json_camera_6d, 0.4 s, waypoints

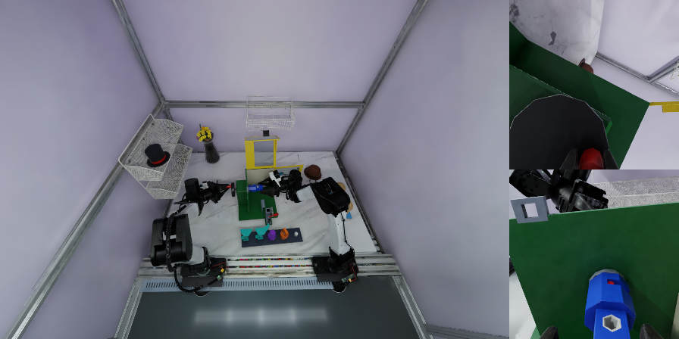R 37 99 891, -99 9 -9, -13 -72 69, 50. L -149 91 872, 76 -28 58, -4 -92 -39, 16. Camera 892, 1 -62 -78
{"right": {"position": [0.037, 0.099, 0.891], "rotation": [-0.002, -0.691, -0.723, -0.126, -0.717, 0.685], "gripper": 0.050}, "left": {"position": [-0.149, 0.091, 0.872], "rotation": [-0.647, -0.277, 0.710, -0.038, -0.919, -0.393], "gripper": 0.016}}

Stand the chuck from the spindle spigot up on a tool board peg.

{"right": {"position": [0.031, 0.099, 0.901], "rotation": [-0.008, -0.701, -0.713, -0.097, -0.709, 0.699], "gripper": 0.050}, "left": {"position": [-0.149, 0.091, 0.872], "rotation": [-0.641, -0.285, 0.713, -0.037, -0.916, -0.400], "gripper": 0.001}}
